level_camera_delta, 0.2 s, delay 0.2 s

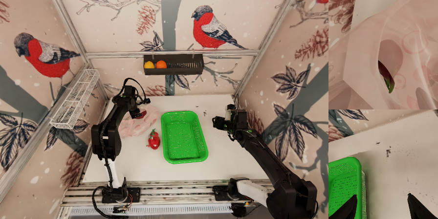R 327 676 462, -11 64 76, 97 25 -7, 72. L -206 713 596, 3 87 50, 35 46 -82, 94. Camera 864, -1 77 64, 100 1 0

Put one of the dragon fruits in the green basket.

R500500500500500500499 L497552520489491497501
